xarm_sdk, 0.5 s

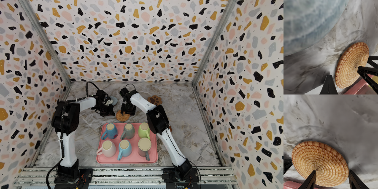R 399 33 20, 1 23 -97, -6 -97 -23, 56. L 402 134 13, 8 -52 -85, -1 -85 52, 0. Camera -137 -56 886, 65 -2 -76, -1 -100 2
right.set_servo_cartesian([399.3, 33.5, 20.0, -166.4, 0.3, -3.3])
right.set_gripper_position(514)
left.set_servo_cartesian([402.4, 134.2, 13.1, 148.3, -4.2, 2.0])
left.set_gripper_position(0)

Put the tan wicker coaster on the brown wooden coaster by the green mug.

right.set_servo_cartesian([401.2, 54.1, 21.6, -166.0, -0.1, -3.9])
right.set_gripper_position(513)
left.set_servo_cartesian([397.6, 136.1, 3.2, 149.9, -3.1, 1.4])
